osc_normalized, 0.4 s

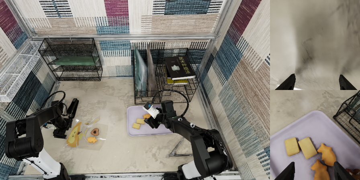R 330 -146 89, 47 57 -68, 79 -61 4, 63. L 275 368 21, 0 3 -100, 99 -13 -1, 70. Camera -123 -68 909, 63 0 -77, -2 -100 -2

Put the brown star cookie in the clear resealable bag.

[0.117, -0.259, 0.002, -0.034, 0.068, -0.056, -0.36, 0.000, 0.000, 0.000, 0.000, 0.000, 0.000, -0.52]
